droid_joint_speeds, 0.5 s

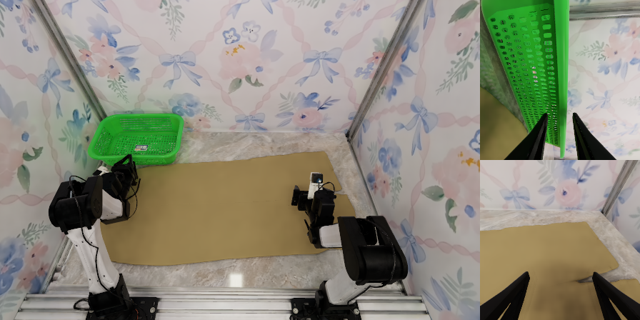R joints 2 92 21 50 4 0, 390 -307 74, 93 -6 -38, -5 -100 3, 93. L joints 14 124 46 76 12 -88, 506 397 94, 100 4 -5, 5 -1 100, 39. Camera -119 -43 876, 63 0 -78, 0 -100 1

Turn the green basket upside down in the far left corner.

[0.00, 0.00, 0.00, 0.00, 0.00, 0.00, 0.00, 0.00, 0.00, 0.02, -0.02, -0.01, 0.00, 0.59]
